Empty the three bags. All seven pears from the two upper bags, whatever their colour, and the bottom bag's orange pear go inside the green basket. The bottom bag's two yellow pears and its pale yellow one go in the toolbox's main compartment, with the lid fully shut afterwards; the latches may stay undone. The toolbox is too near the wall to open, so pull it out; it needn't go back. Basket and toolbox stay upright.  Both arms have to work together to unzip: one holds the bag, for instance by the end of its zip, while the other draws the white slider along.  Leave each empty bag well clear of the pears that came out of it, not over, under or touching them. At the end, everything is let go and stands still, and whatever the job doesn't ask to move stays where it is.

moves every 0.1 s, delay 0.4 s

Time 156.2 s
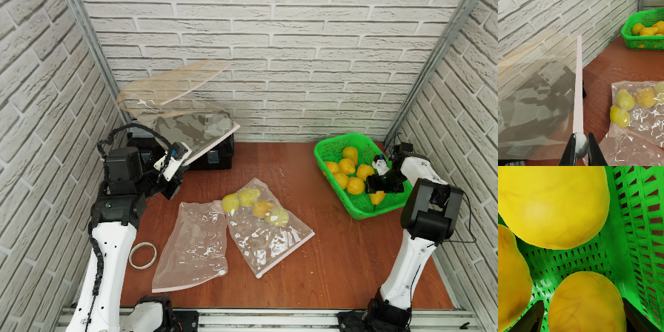C552 R625718389499598521600501504075 L456645360547542578572533439010

R495451489496500502500
R496475490496500502500
R494504483491500504500
R495513485491500504500
R497509491495500503500
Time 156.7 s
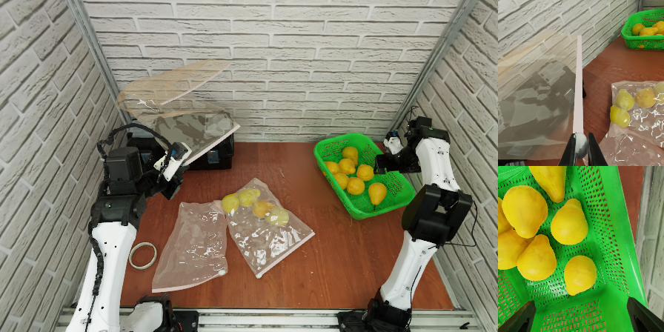C552 R626688392501595530600498505090 L456645360547542578572533439010

R498505494497500502500
R498503496
R498500499
R500500500
hold
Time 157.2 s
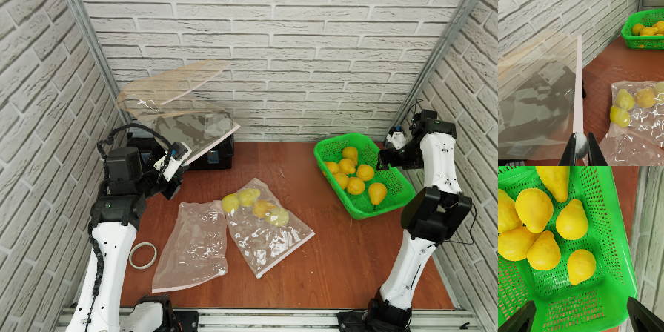C552 R625685390499597526600499505090 L456645360547542578572533439010

hold
hold
hold
R501499501
R501498501
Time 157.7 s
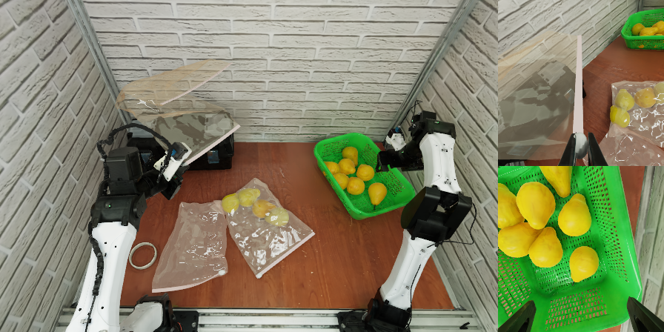C552 R624686389498597524600501505090 L456645360547542578572533439010

R501498501
R501498501
R501498501 L514507502499507499491
R500498501 L527514504499514499491
R501498501 L526514504499513499491
R500498501 L532519505499517498491
R500498501 L535519504499520497491
R500498501 L529514504500517498491
L533516503500519498491
L536516503501521497491
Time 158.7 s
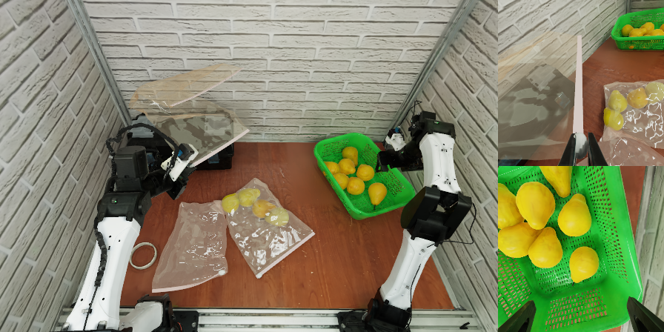C552 R624686389498597524600501505090 L461648361554543572567530432010

L531513502501518497491
L533517502500519497491
L536517501501520497491
L530513501501517497491
L533515501500519497491
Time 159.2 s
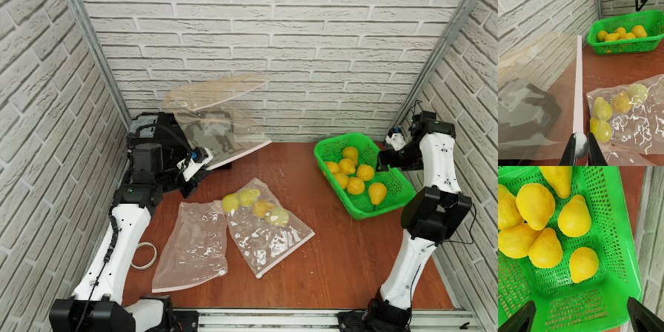C552 R625686389498597525600501505090 L472655363569543558552527419010

L534514503501520496491
L528509503502517496491
L529511507502517496491
L528511510502518495491
L524507510502515495491
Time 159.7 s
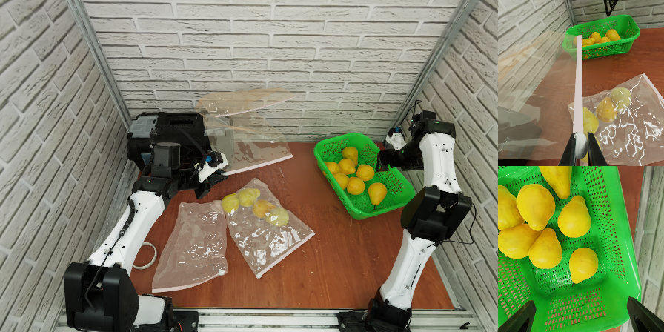C552 R625686389498597525600501505090 L483663364580543542535523409010

L522514512500514495491
L520517514500513494491
L519515516500512494491
L517521519499512494491
L515522520498511494491
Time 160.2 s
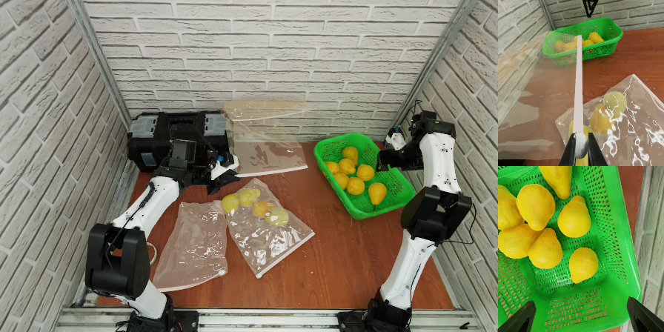C552 R625686389498597525600501505090 L492671369587542526520519404010

L514522522498510494491
L512525523497510494491
L511527523496510494491
L511527522495510494491
L509529513492508495491
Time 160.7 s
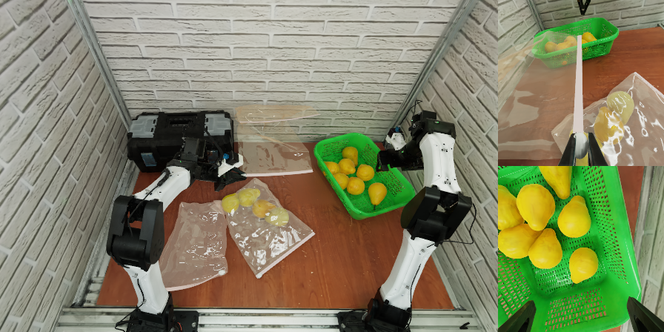C552 R625686389498597525600501505090 L497681378591538515510514402010

L506529505490505496491
L504529501489504496491
L503529502489503497491
R487493503505499501492 L502527504489503497491
R475485506510498501492 L501525503489502497491
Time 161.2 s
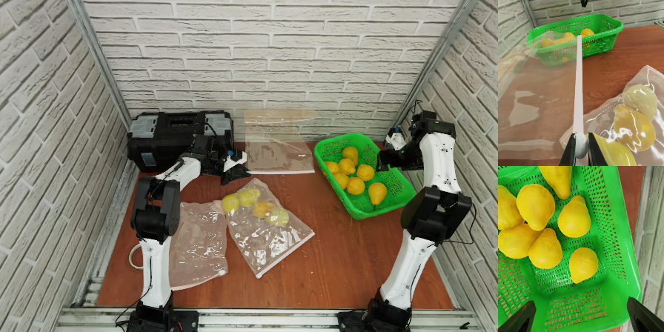C552 R625686389498597525600501505090 L500693389593535506503511401010

R466478508514498502495 L500523502489502497491
R470474510514498501500 L500515499491502497514
R482476511512499501500 L500509497493502497513
R494486507507500501500 L500504495494502497511
R498495503503501501500 L500502495495502497500
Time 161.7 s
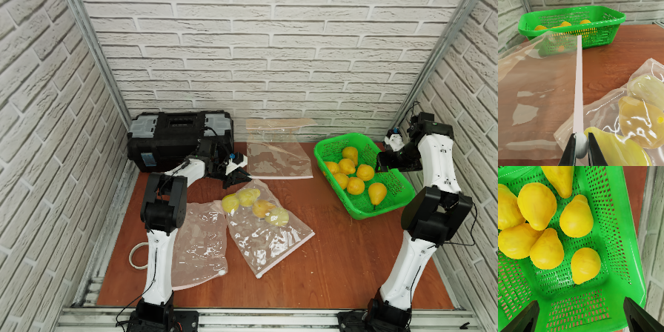C552 R622687389498597526600501506083 L501704392594535502501502400010

R498496501 L500503495495501498500
R498496501 L500503495495501498500
R486489504507500502491 L489499496496501498500
R473482507511498502491 L479495497496501499500
R464475509515497502495 L471490498
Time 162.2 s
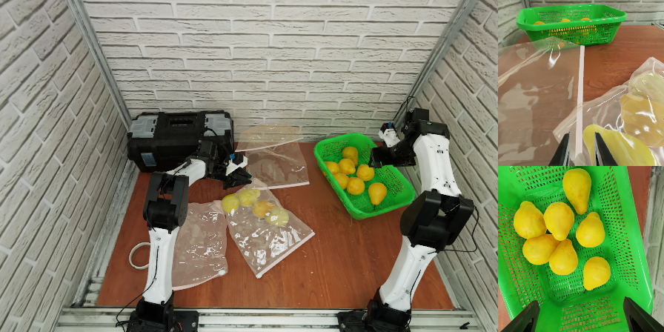C552 R616681391497594535600500508083 L501706392594534500501499400022

R457468514518496502490 L473483497498501499509
R458467516520497502490 L477480495498501499509
R462470517519498502495 L480479495498501500505
R463472517519498502490 L485477494498501500515
R462471518519498502491 L489475493498501501514
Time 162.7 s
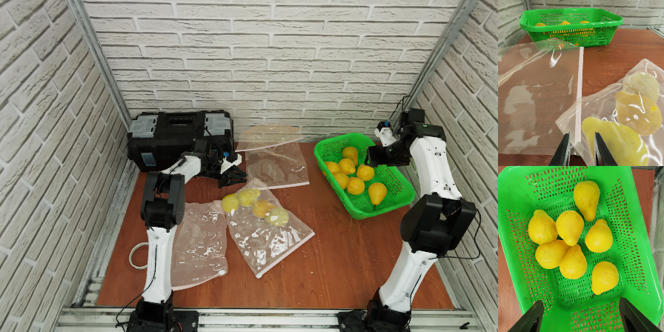C552 R609678392494591542600502509072 L496703393594533499500497400024

R463471518519498502495 L493475491498501501507
R462470518519498502490 L487480489500498504500
R463470519519498501491 L479485488504496507500
R465472518518499501495 L474486488507494510500
R465474520516499501491 L470486490511494513500
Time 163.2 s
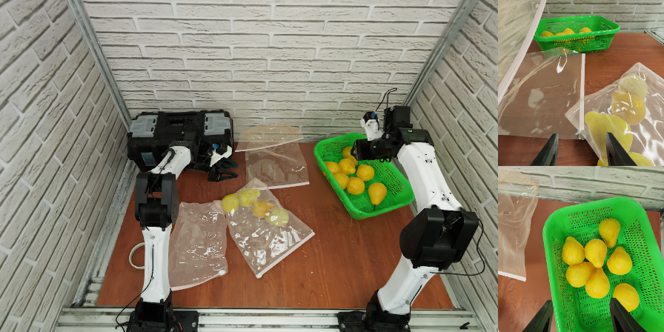C552 R593669396489580559599502515056 L488694394594533500501498400044

R465475521515499501491 L469489492513493515500
R467477521514498500500 L470495492513493516500
R466480523513497500494 L468499492513493516500
R464483526512497500494 L467499494514493517500
R464487529511497500500 L468498495515493517500
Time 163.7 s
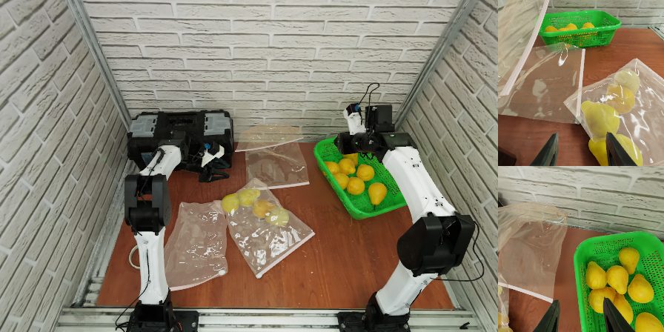C552 R576661401482568571597503522041 L480690390592539506506501400044

R463493530508496500494 L467497495515493517500
R463497530507496500494 L467496496515493517500
R464497530506496500500 L467497497515492517500
R461499529505495500493 L467498498514492517500
R460499529505495500493 L467498499514492517500
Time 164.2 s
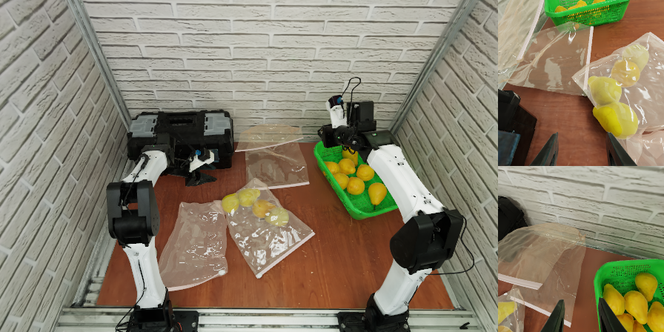C552 R560656407475558577595502530032 L468691387584551519514514402044

R460502527504494500500 L467497501514492517500
R460510523502495499500 L465497502514492517500
R460516520501496499500 L464497504514492518500
R461520517500497498500 L466496505514492517500
R461525515 L466496505514492517500
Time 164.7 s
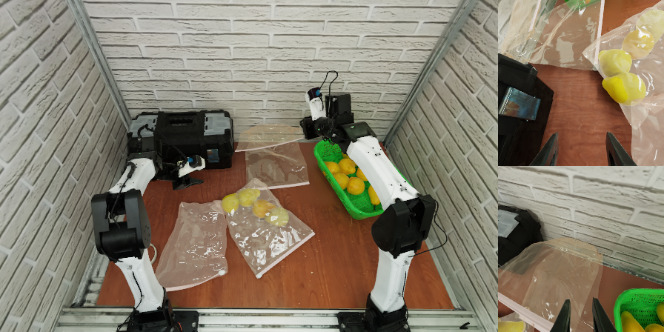C552 R545654417467553578592501538021 L456691385573560534519530407044

R462527515 L466496506514491517500
R464528515500503498500 L466495507514491517500
R477522512500503498500 L461494511516490519500
R490515509500504498500 L456493514518489521500
R501508507500504499500 L451492519520488523500
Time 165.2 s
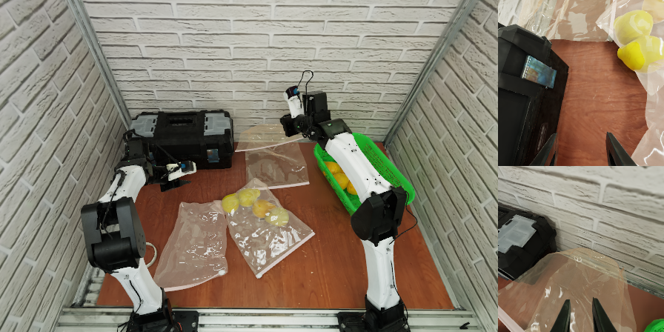C552 R529658423461551576589501545021 L444692386559565548521545413044

R503503507501504499500 L449491522520487524500
R503503507501503499500 L449489524521487524500
R503504507501503499500 L448488525521486524500
R502505506 L462488519517489519500
R501508505 L464488519516489518500
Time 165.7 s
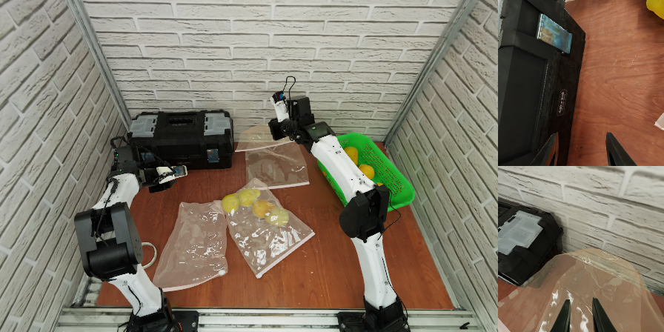C552 R521664425461553575589501546021 L430694390541566563520561424044

R501506503 L466490518514490517500
R500502501 L465493516513490516500
R500498500 L472497512510491512500
R500497500 L476499509508492510500
R500497500 L479498508508493509500
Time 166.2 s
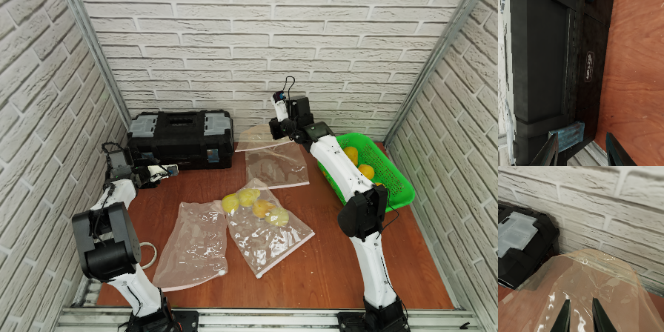C552 R521665426463553577590500543021 L417692397520559578513578438044

R500497500 L479497508508493509500
R499497500 L480498507507493509500
R500498500 L482499506506493508500
R499498500 L483498505506493507500
L483499504506493507500
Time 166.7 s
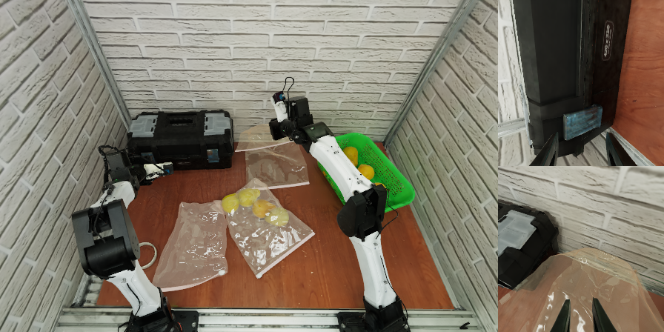C552 R521665426464553577590500543021 L409691401509552585507584447044

L482499504505493507500
L485499503504494506500
L488499502504495505500
L491497501503495504500
L492497500503495503500
